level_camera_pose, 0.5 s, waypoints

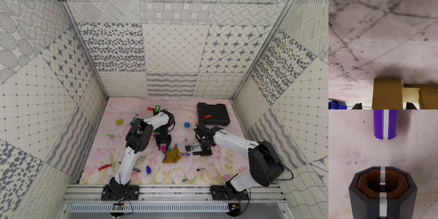R 255 837 333, -1 100 0, -6 0 100, 32. L 7 853 365, 0 86 -51, 100 2 5, 44. Camera 888, 1 77 64, 100 -2 0
R564709333499600500494500600032 L502713341500586449600502505044

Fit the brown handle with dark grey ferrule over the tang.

R564709333500600500494500600000 L502712341502587450600501505038
